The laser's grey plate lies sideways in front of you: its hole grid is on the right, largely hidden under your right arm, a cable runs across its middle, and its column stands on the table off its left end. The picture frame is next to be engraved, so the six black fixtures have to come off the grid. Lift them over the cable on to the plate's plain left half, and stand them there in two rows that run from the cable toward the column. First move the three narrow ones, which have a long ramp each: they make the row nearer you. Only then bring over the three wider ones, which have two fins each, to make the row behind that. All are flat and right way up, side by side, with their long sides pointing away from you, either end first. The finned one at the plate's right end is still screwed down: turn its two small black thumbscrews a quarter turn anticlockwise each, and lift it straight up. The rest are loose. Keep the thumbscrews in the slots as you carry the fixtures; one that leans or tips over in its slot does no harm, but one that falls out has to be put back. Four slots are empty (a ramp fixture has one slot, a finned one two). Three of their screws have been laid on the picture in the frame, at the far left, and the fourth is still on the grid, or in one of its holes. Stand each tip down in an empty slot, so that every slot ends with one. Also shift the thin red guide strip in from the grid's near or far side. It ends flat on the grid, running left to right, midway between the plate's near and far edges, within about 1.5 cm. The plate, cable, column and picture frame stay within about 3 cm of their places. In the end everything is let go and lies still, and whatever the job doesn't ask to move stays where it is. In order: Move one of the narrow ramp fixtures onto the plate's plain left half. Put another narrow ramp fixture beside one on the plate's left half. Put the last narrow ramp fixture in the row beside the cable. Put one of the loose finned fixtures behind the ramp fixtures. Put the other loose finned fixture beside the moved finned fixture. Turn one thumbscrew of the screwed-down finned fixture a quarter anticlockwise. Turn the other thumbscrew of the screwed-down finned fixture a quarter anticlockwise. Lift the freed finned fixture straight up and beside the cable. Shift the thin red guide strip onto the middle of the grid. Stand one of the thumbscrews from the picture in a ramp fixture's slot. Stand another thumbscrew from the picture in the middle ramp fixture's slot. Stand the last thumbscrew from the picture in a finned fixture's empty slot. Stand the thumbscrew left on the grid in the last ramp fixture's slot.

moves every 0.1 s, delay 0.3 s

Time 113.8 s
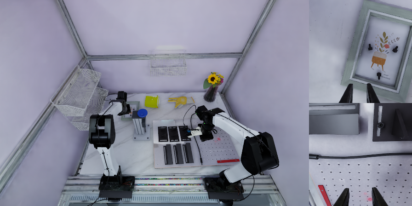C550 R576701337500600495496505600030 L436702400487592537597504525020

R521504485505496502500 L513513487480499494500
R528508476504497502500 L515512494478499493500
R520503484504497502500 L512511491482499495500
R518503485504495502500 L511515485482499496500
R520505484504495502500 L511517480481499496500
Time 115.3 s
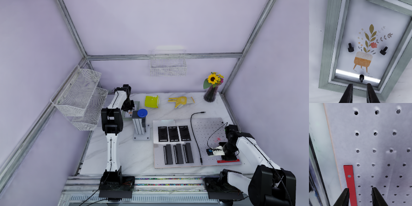C550 R601711313498600497496503600030 L444708405498600507596500526020

R505500496503497501500 L503508490494500500500
R504500496502497501500 L503508490494500500500
R504500496502497501500 L503507491494499500500
R502499497502497501500 L502505493496499500500
R500498499503497501500 L501501496
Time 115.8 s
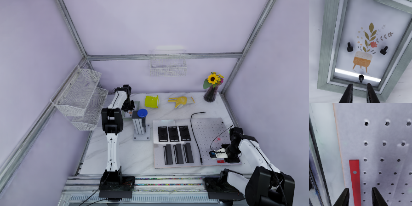C550 R604712310498600497495503600030 L444710404498600505597501526020

R499498500503498501500 L500498498
R499498501503499501500 L500499499
R499498501
R498497501
R498498501
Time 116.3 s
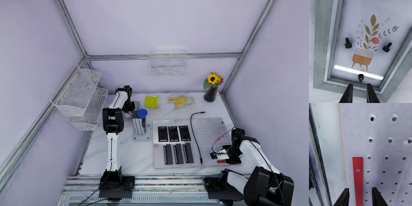C550 R605713310498600497493503600030 L445711403498600501596502527020

R498498500
hold
hold
hold
hold
